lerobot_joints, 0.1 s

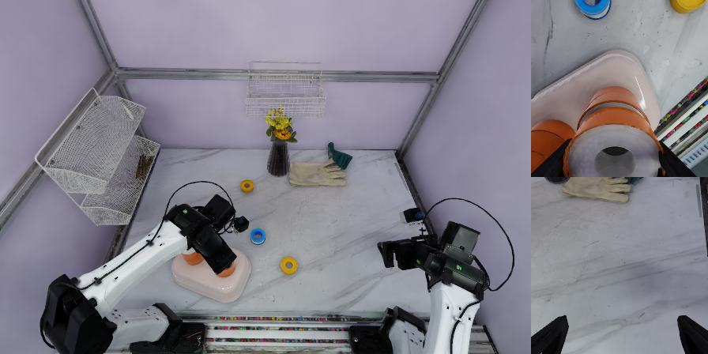R joints -31 39 43 -55 -27 -31, 207 -333 191, 69 12 -71, 17 -99 0, 95. L joints -35 71 59 -68 2 12, 183 165 146, 11 -14 -98, -75 -66 1, 67. Camera -139 36 880, 65 0 -76, 1 -100 0
{"right_j1.pos": -31.1, "right_j2.pos": 39.3, "right_j3.pos": 42.6, "right_j4.pos": -55.4, "right_j5.pos": -27.3, "right_j6.pos": -31.2, "right_grip.pos": 100, "left_j1.pos": -35.4, "left_j2.pos": 70.7, "left_j3.pos": 59.2, "left_j4.pos": -68.1, "left_j5.pos": 2.1, "left_j6.pos": 12.4, "left_grip.pos": 70}

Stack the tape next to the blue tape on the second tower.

{"right_j1.pos": -31.1, "right_j2.pos": 39.3, "right_j3.pos": 42.6, "right_j4.pos": -55.4, "right_j5.pos": -27.3, "right_j6.pos": -31.2, "right_grip.pos": 100, "left_j1.pos": -34.9, "left_j2.pos": 70.3, "left_j3.pos": 59.0, "left_j4.pos": -66.8, "left_j5.pos": 2.4, "left_j6.pos": 12.7, "left_grip.pos": 58}
